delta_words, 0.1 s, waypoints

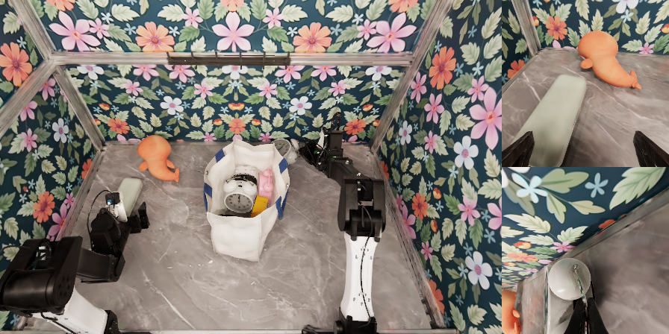R 198 824 762, -41 53 74, 68 72 -14, 4. L -392 806 499, -10 29 95, 99 0 11, 92. Camera 900, 0 77 64, 100 0 0

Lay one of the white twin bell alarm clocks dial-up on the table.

R right 10 down 44 near 6 tipnear 4 cw 2 tipright 4 close 1 L right 0
